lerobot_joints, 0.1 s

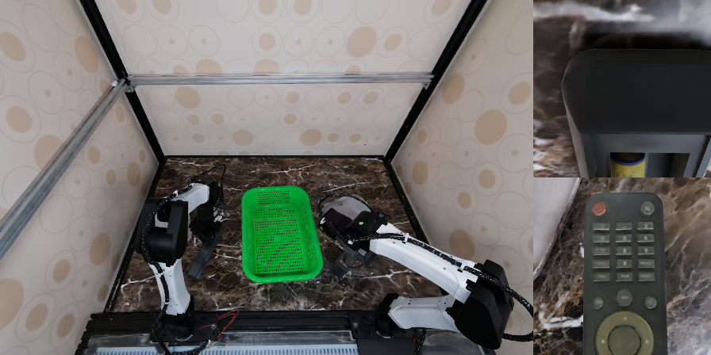R joints 42 74 56 -73 35 93, 209 -245 152, 38 -43 -82, -76 -64 -1, 73. L joints -8 111 73 -68 -4 11, 275 276 39, -26 10 -96, -35 -94 -1, 9. Camera -129 65 881, 65 -1 -76, -1 -100 1
{"right_j1.pos": 42.5, "right_j2.pos": 73.5, "right_j3.pos": 56.0, "right_j4.pos": -73.2, "right_j5.pos": 35.1, "right_j6.pos": 92.9, "right_grip.pos": 78, "left_j1.pos": -8.1, "left_j2.pos": 111.0, "left_j3.pos": 72.6, "left_j4.pos": -67.9, "left_j5.pos": -4.0, "left_j6.pos": 11.4, "left_grip.pos": 10}

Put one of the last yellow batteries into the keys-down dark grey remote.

{"right_j1.pos": 42.5, "right_j2.pos": 73.5, "right_j3.pos": 56.0, "right_j4.pos": -73.2, "right_j5.pos": 35.1, "right_j6.pos": 92.9, "right_grip.pos": 78, "left_j1.pos": -8.1, "left_j2.pos": 110.5, "left_j3.pos": 72.1, "left_j4.pos": -67.3, "left_j5.pos": -4.1, "left_j6.pos": 11.3, "left_grip.pos": 26}
